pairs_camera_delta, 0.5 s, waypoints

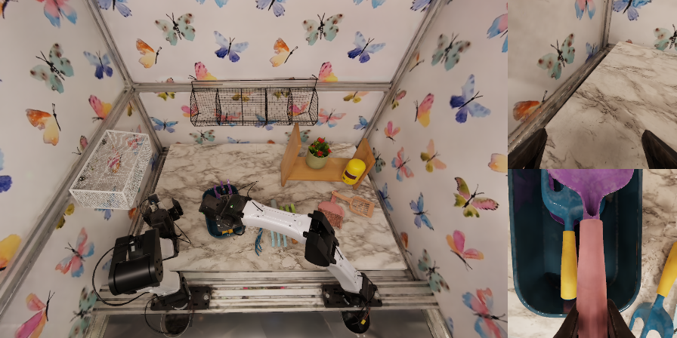R -90 199 830, -10 26 96, 96 -24 17, 23. L -384 154 894, -44 -48 76, 88 -38 28, 93. Camera 902, 0 -62 -79

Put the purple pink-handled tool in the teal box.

R: position x=-6 y=+30 z=+37 rotation rx=-1.3 ry=-0.4 rz=-0.2 grip=-23 | L: position x=+0 y=+0 z=+0 rotation rx=+0.1 ry=+0.1 rz=-0.1
